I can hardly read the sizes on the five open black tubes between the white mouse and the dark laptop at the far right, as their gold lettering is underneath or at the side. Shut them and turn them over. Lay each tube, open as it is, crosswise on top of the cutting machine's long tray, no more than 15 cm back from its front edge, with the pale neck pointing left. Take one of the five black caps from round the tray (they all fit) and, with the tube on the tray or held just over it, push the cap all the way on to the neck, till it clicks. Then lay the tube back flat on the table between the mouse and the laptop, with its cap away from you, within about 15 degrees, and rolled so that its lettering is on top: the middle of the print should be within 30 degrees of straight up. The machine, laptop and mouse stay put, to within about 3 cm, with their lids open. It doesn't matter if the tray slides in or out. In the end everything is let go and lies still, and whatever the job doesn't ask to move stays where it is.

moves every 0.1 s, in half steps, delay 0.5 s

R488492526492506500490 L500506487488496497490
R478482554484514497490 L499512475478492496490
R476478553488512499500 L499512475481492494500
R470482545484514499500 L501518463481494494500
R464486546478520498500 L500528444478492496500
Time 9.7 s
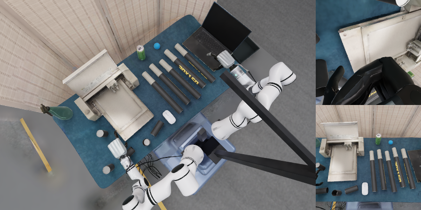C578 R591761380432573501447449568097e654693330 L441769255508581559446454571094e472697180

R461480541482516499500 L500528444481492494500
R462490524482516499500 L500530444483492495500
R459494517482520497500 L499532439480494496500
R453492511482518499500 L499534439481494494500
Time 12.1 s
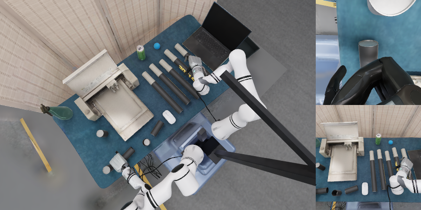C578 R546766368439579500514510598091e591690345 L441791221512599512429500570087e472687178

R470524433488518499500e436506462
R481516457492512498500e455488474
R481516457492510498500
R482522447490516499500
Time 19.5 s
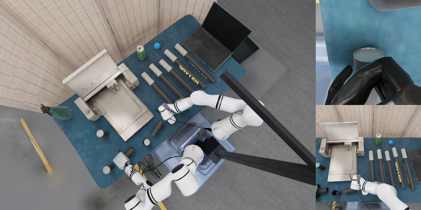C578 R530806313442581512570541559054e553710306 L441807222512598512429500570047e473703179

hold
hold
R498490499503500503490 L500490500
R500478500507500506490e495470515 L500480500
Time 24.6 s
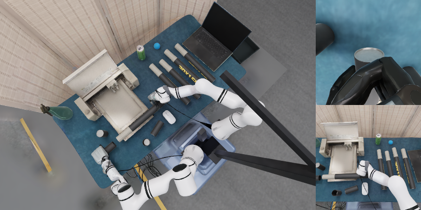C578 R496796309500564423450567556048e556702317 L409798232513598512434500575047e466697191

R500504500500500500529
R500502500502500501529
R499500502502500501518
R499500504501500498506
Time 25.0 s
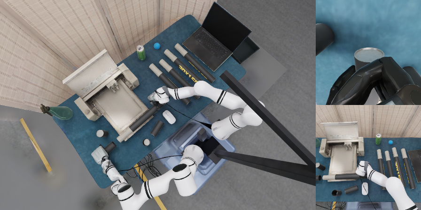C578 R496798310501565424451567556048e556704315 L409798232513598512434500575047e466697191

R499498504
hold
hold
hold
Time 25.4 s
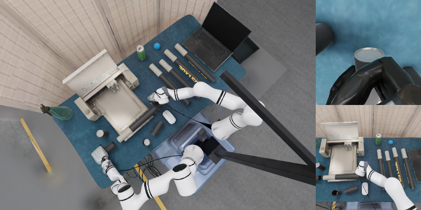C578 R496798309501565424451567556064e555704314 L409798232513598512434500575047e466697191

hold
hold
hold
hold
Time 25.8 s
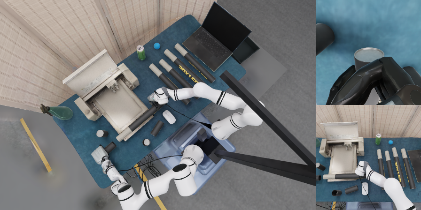C578 R496798309501565424452567556064e555704313 L409798232513598512434500575047e466697191

hold
R497496503509502513500
R494492505517504526500
R503494511524498526500
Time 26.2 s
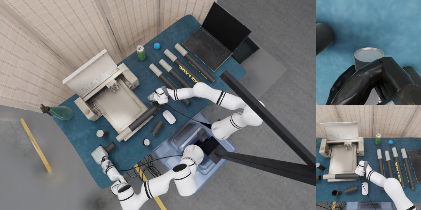C578 R496798310501565424452567557064e556703315 L409798232513598512434500575047e466697191

R505496512526498524500
R507500504529496521500
R510504503532494518500
R506508500536494513500
R507512498539494509500
R503506497524496505460
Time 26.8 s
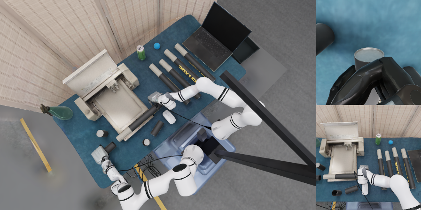C578 R494796309484573433444549567064e557700319 L409798232513598512434500575047e466697191

R502502499508496500460
R498498506502500501477
R499500504500500500480
R499500504500500500480
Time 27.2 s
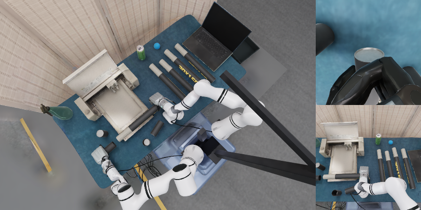C578 R496798310476584452439525575064e555700316 L409798232513598512434500575047e466697191

R499498502500500500480
hold
hold
R500494500491498502490
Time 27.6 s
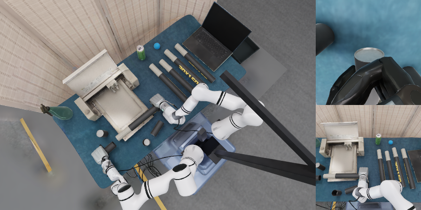C578 R496798309477586454438523575048e554702312 L409798232513598512434500575047e466697191

R500488500480498503490
R498488501476498495490
R497494497477496485490
R495498494476498482490
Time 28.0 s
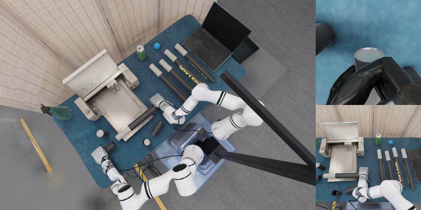C578 R496798309477586454438523575048e555701314 L409798232513598512434500575047e466697191

R493498496475500484490
R493498496475500484490
R493498494476500482490
R493504494487504488490
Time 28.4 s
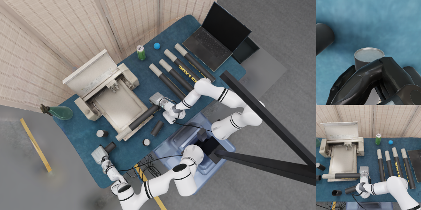C578 R497797310484580443437536569048e557699319 L409798232513598512434500575047e466697191

R494512492498506493490e488520478
R498510491
R499502496501500498528
R498498499500500500528
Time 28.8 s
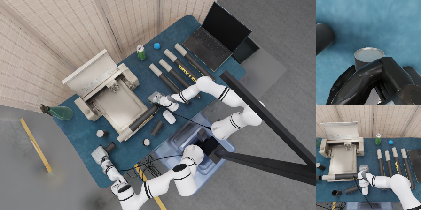C578 R496797310496572431441554560048e558698320 L409798232513598512434500575047e466697191

R497498497500500500518
R497498497500500500506
hold
hold
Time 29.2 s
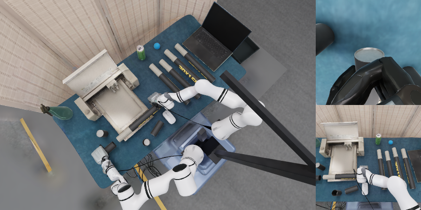C578 R496798310497572431445557561049e557700318 L409798232513598512434500575047e466697191

hold
hold
hold
hold
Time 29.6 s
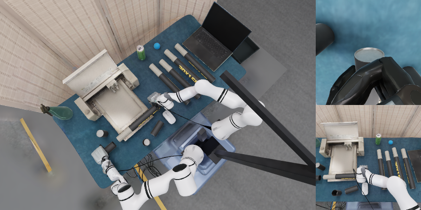C578 R495798309497572431445557561064e557700318 L409798232513598512434500575047e466697191

R500496506509504511500
R501492511516508524500
R509496513524502524500
R509498511529498521500
R506504500535494517500
R505510497536492511500
R505508497522494504460
R502502501508498500460
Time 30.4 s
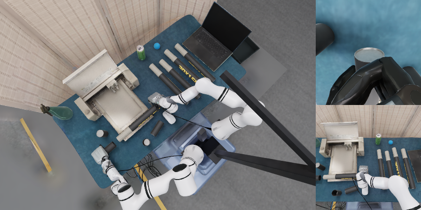C578 R495797310481577439441541570064e556699317 L409798232513598512434500575047e466697191

R499500504502500501478
R499500502502500501481
R499500502500500500480
R499500502500500500480
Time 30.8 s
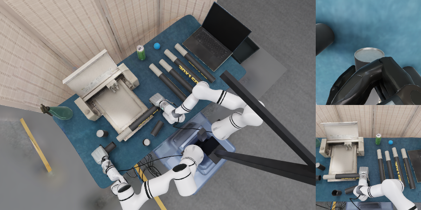C578 R497798309478586453437524574049e554700313 L409798232513598512434500575047e466697191

hold
hold
R499492502491500502490
R499486502480500503490
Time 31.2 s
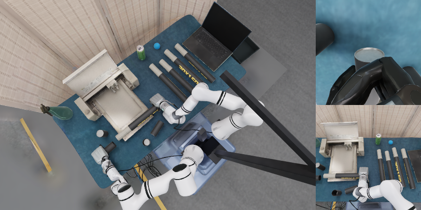C578 R496798309478586454437523574048e554700314 L409798232513598512434500575047e466697191

R498488501476498495490
R497496495477496485490
R493498494476500482490
R493498494475500484490
R493498494475500484490
R494498492474500482490
R492504491485504487490
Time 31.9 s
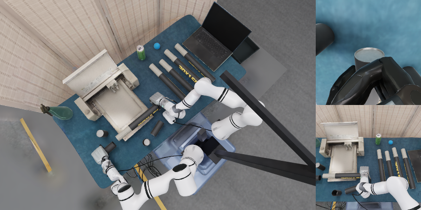C578 R497797310484580443437536568048e557698319 L409798232513598512434500575047e466697191

R493510489498506493490
R499508489
R498502493500500500528
R499500498500500500528
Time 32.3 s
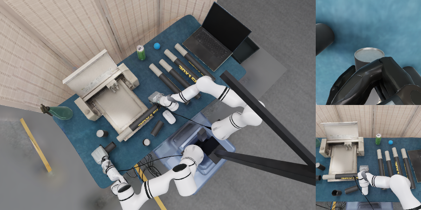C578 R496797310497572430442556560048e557698319 L409798232513598512434500575047e466697191

R498500499500500500518
R498498499500500500506
hold
hold
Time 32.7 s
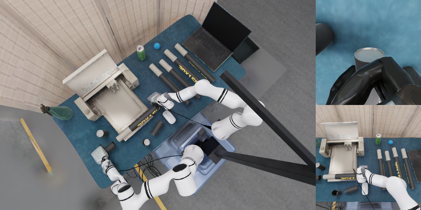C578 R496798309497572430445557561049e556699317 L409798232513598512434500575047e466697191

hold
hold
hold
R499496504509506513500
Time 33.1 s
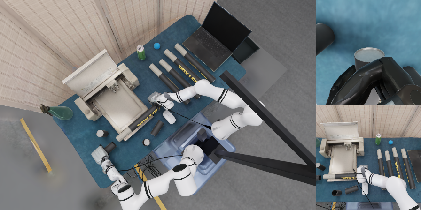C578 R496798309497572431444557561064e556698317 L409798232513598512434500575047e466697191

R498492508516510524500
R505496510525500522500
R504498507529498521500
R504504499535496517500
R507510498536494511500
R504508499522494504460
R501502502508498500460
R499498504502500501479
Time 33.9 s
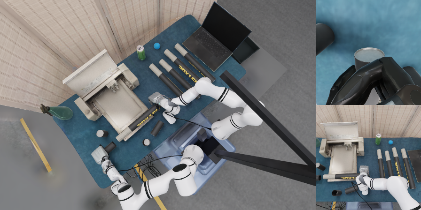C578 R495797310479578441441538571064e555697316 L409798232513598512434500575047e466697191

R499500502502500501481
R500502500500500500480
R499500502500500500480
hold
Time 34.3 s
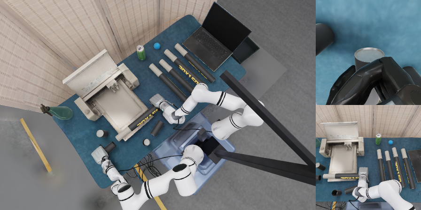C578 R496798309477586454437524574048e552699311 L409798232513598512434500575047e466697191

hold
R500492500491500502490
R500486500480498503490
R498488501476498495490
R498496499477496485490
R495498494475498484490
R495498494475500484490
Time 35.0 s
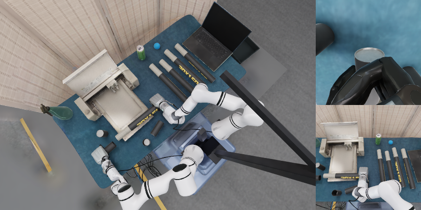C578 R496798309478585452437525574048e553698312 L409798232513598512434500575047e466697191

R495498494476500482490
R493498494474502482490
R493504494485504487490
R494512492498506493490
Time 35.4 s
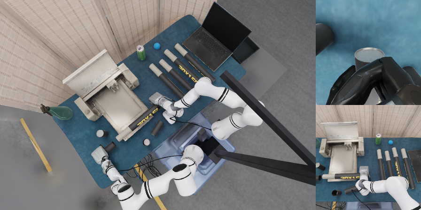C578 R496797310487578439437541567048e556695318 L409798232513598512434500575047e466697191

R498510491
R500504494501500498528
R501500498500500500528
R499498498500500500518
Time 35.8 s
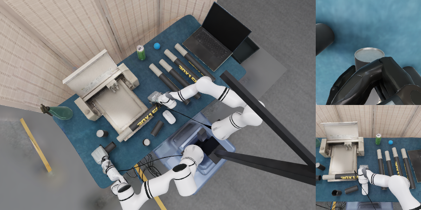C578 R496797310496571430443556560048e557696319 L409798232513598512434500575047e466697191

R499498498500500500506
hold
hold
hold
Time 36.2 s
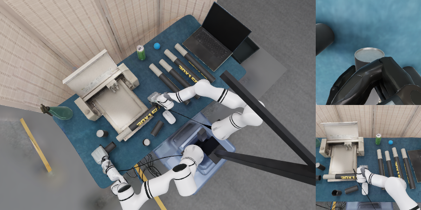C578 R496798309497572431445557561063e555698316 L409798232513598512434500575047e466697191

hold
R499496502507506512500
R500492506516510524500
R508496509527502523500
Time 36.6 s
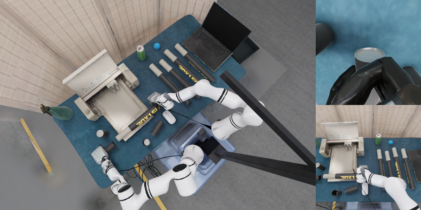C578 R495798309497572431445557561064e555697316 L409798232513598512434500575047e466697191

R507498506530498519500
R506506500533494514500
R506510500536496511500
R505508497524496505460
R502502501508496500460
R498498506502500501479
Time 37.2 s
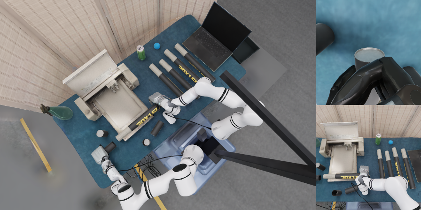C578 R496797310478580444441535573064e554695314 L409798232513598512434500575047e466697191

R499498504502500501480
R499500504502500501480
R499500504502500501480
hold
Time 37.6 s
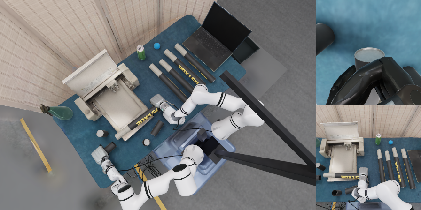C578 R496798309477585454439524575048e551697308 L409798232513598512434500575047e466697191

hold
R499492502491500502490
R499486502480498503490
R498488501476496495490
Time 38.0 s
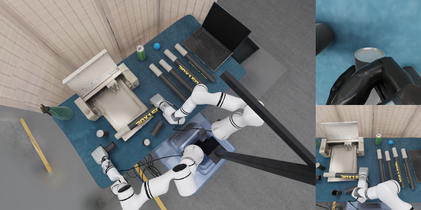C578 R496798309476586454439523575048e552697310 L409798232513598512434500575047e466697191

R497496495477494485490
R494498492474498484490
R494500492474498484490
R493500494474498484490
R492498491474498484490
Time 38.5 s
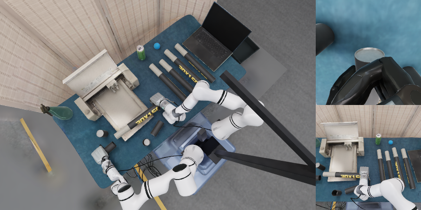C578 R497797310481581445438533571048e554694315 L409798232513598512434500575047e466697191

R492504491487502488490
R493512488498504493490
R498510487
R498504493501500498528
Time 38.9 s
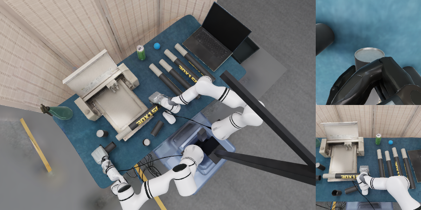C578 R497797310493574434440550562048e556694317 L409798232513598512434500575047e466697191

R499500498498500499528
R497500495498500499518
R497498495498500499506
R499498496
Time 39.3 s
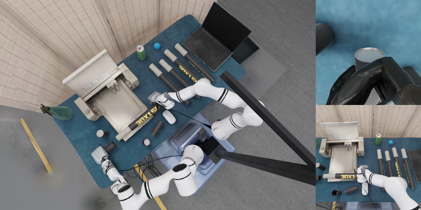C578 R496798309497572431444557561048e555696316 L409798232513598512434500575047e466697191

R499500496
hold
hold
R500496500507506512500 L501500517500504500490
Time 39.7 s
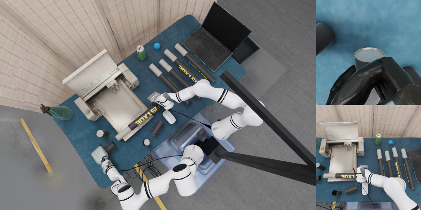C578 R495798310497572431445557561064e555696316 L409798232513598512434500575047e466697191

R501492504515512525500 L500500534500508500490
R508492509524502526500 L502500542500510500490
R508494509527500523500 L502502542498508499490
R505500504530498519500 L511502533
R506504500531496515500 L520500525
R506510495535496510500 L522500517
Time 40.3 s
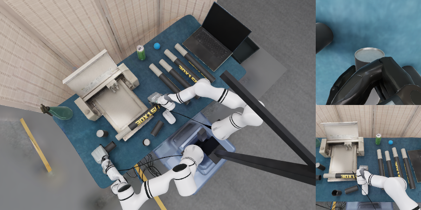C578 R495797309485573434445550567064e554695315 L409798235513598511436500577047e466697192

R505514497538498507500 L518498516
R503510497522500504460 L516496515
R502504499506500502460 L518494516
R500502500500500500478 L517492513
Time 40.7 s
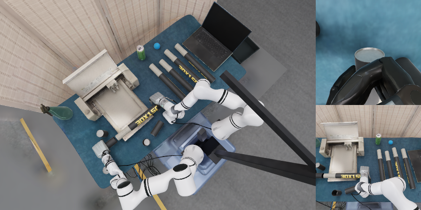C578 R496797310472583451439524576064e552695309 L412799242513599510439501579047e465696195

R501502498500498500481 L513492512
R501496498500498500481 L518492516
R502490501500500500481 L523488521
R500490500 L539488537
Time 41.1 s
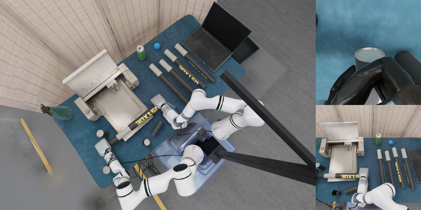C578 R496798309469587462439512578047e549699302 L415798244514599510438501579047e465695195

R498492499 L551492546
R498494499 L539496537
L538498534
L538498532
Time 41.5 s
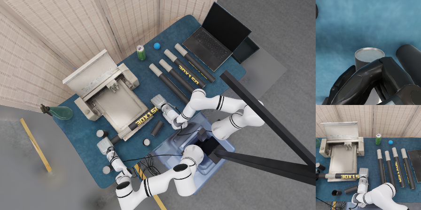C578 R497798309470587462439512578048e549699303 L419797246514599509438501579047e464694196

L540500533
L531498528
L526498524
L522498519
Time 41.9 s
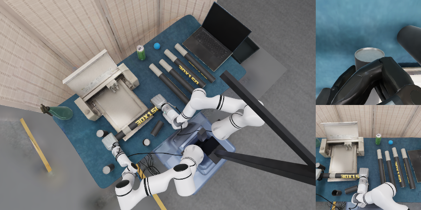C578 R497797309469587462439512578048e549698303 L426796253513599509438501579047e464693198

L518500516
L516500515
L518500516
L517500513
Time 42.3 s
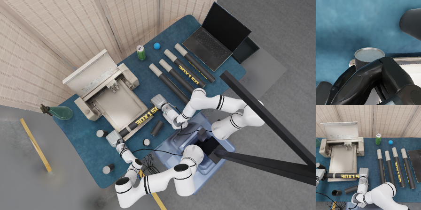C578 R497797309469587462439512578048e549698303 L433796258514599510438501579047e463694200

L516500515
L518500516
L522500519
L520500516
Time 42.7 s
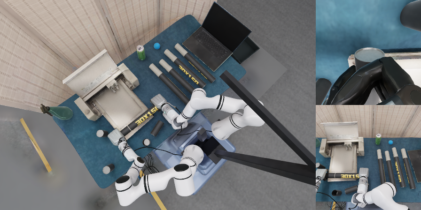C578 R497797309470588462439512578048e549698303 L435796260513599510438500578047e463695202

L518500516503504497490
R497500495 L519502514503504497490
R497500495 L519502514504504495490
R497502495 L519502512502502494490
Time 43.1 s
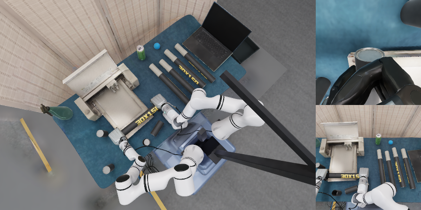C578 R497797310470588463439512578048e549698303 L435796260512599509437500578047e463695202

R497500495 L517502511
R495500494 L517502513
R495500496 L517500513503504497490
R495500494 L517500513503504497490
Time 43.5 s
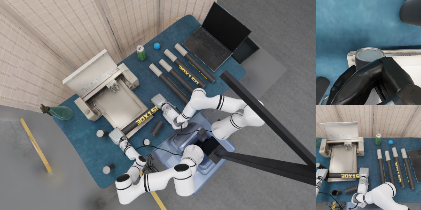C578 R497797310470588463439512578048e549698303 L436796261511599510437500578047e463695203

R495500494498498499490 L508502507503504497534
R495500494496498499490 L500502500503504497534
R495500494490500497490 L495496496501504498521
R501500504489502495490 L485490487498500499505
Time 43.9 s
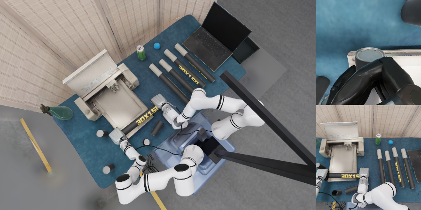C578 R497797310470588463439512578048e549698303 L436796261512599509437500578047e463695202

R503500505487502494490 L477480481
R503500503487500494490 L467472471
R502500501491500495490 L475458463511494491513
L492448462521490479513
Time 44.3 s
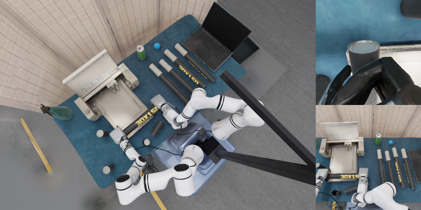C578 R496797309471587459438516577048e550697305 L436795261514598511439500579069e463693201

R502494499494502498490 L522452461521490477508
R503486503490502497490 L542460463520492481500
R503486503490500497490 L544474471515494484500
R502484501493500496490 L547482474515492486500
